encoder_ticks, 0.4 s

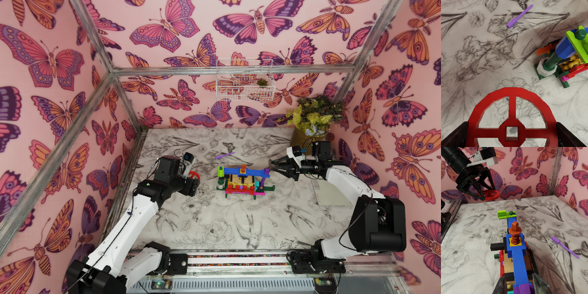R joints -3 86 56 -26 -78 -56, 312 -154 226, 17 97 -16, 98 -17 0, 23. L joints -18 61 52 -42 6 7, 274 198 189, 58 -29 -76, -44 -90 0, 82. Camera -120 61 885, 63 1 -78, -1 -100 -2
2017,3024,2684,1751,1166,1412,23,1847,2737,2635,1572,2112,2122,82

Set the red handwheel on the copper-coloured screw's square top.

2017,3024,2684,1751,1166,1412,23,1724,2817,2733,1597,2030,2044,41
